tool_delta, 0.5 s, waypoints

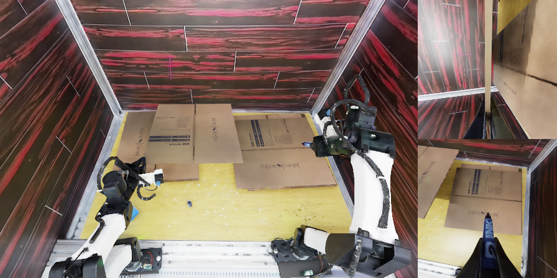R 368 584 418, -9 82 57, 99 0 15, 18. L -267 701 430, 19 20 96, -1 98 -20, 5. Camera 874, 0 79 61, 100 1 0

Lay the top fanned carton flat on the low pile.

R500500500500500500482 L342488467504501499495
